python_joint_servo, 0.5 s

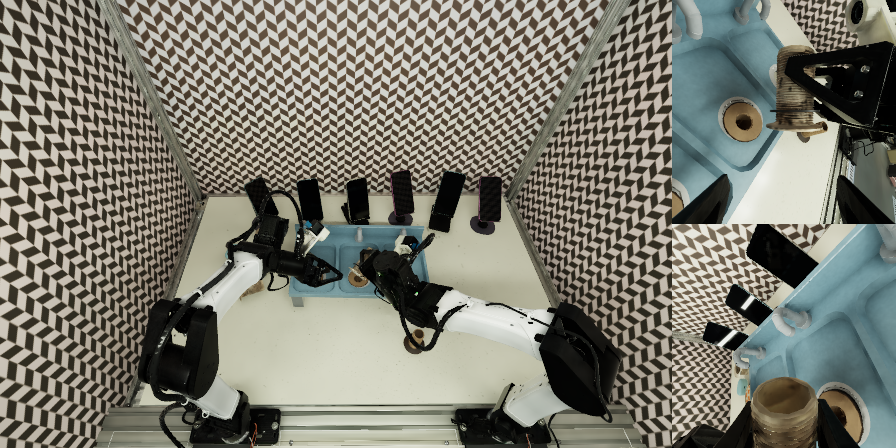R joints 49 89 54 6 25 71, 349 -13 176, 84 31 -45, -17 -63 -76, 38. L joints -14 90 62 -31 56 8, 308 85 178, 7 -88 -48, -65 -40 65, 73. Camera -117 67 892, 63 1 -78, 0 -100 -1
right.servo_j([0.851, 1.561, 0.941, 0.111, 0.443, 1.242])
right.gripper.move(0.038)
left.servo_j([-0.247, 1.573, 1.086, -0.546, 0.976, 0.137])
left.gripper.move(0.073)

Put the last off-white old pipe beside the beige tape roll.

right.servo_j([0.888, 1.579, 0.894, 0.266, 0.510, 1.264])
right.gripper.move(0.020)
left.servo_j([-0.234, 1.564, 1.072, -0.500, 1.033, 0.127])
left.gripper.move(0.074)
